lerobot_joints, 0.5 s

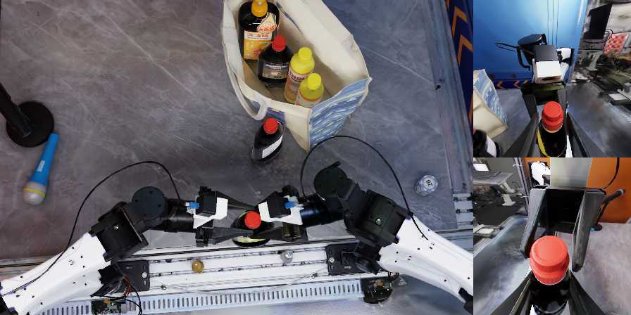R joints 55 41 41 -24 -39 -14, 59 -36 270, -9 94 -33, 100 9 -2, 40. L joints -60 51 38 10 37 -1, 60 -18 318, -13 -99 -5, -99 13 3, 42. Camera -112 13 1376, 27 -2 -96, -8 -100 0
{"right_j1.pos": 54.8, "right_j2.pos": 41.4, "right_j3.pos": 41.2, "right_j4.pos": -23.8, "right_j5.pos": -39.2, "right_j6.pos": -13.8, "right_grip.pos": 44, "left_j1.pos": -60.2, "left_j2.pos": 50.8, "left_j3.pos": 37.9, "left_j4.pos": 10.0, "left_j5.pos": 36.6, "left_j6.pos": -0.8, "left_grip.pos": 46}

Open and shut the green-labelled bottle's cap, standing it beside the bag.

{"right_j1.pos": 54.8, "right_j2.pos": 41.4, "right_j3.pos": 41.2, "right_j4.pos": -23.8, "right_j5.pos": -39.2, "right_j6.pos": -13.8, "right_grip.pos": 0, "left_j1.pos": -61.6, "left_j2.pos": 52.6, "left_j3.pos": 39.5, "left_j4.pos": 12.1, "left_j5.pos": 34.9, "left_j6.pos": -0.7, "left_grip.pos": 47}
